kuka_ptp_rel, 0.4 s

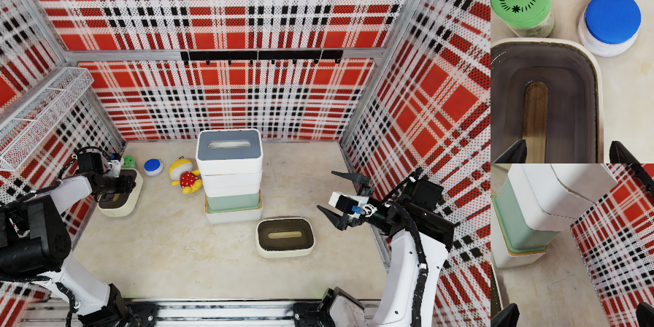R joints -35 60 61 -65 -72 -107, 247 -284 316, 67 69 -27, 64 -36 68, 95. L joints 19 103 67 -21 9 15, 431 417 87, 55 1 -83, 1 -100 -1, 63. Camera -53 -65 795, 64 0 -77, -1 -100 -1

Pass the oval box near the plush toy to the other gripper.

R: GRIP(95.2)
L: PTP_REL {A1 -0.28, A2 2.22, A3 0.09, A4 2.10, A5 -0.22, A6 -0.31}
L: GRIP(62.6)
